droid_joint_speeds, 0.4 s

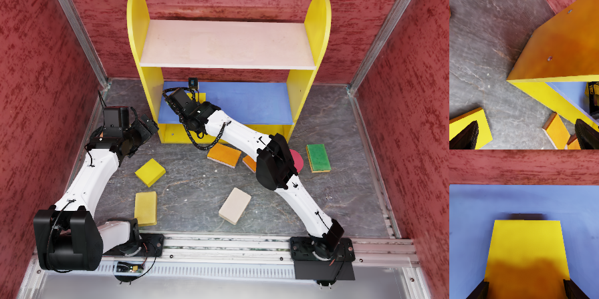R joints 52 144 137 -42 37 36, 457 123 159, 80 3 -60, 5 -100 1, 58. L joints 1 65 46 -27 8 -45, 326 283 173, 69 -13 -72, 44 -71 55, 91. Camera -191 22 923, 53 -1 -85, 2 -100 2

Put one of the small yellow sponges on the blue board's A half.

[0.00, 0.00, 0.00, 0.00, 0.00, 0.00, 0.48, 0.00, 0.00, 0.00, 0.00, 0.00, 0.00, 0.00]
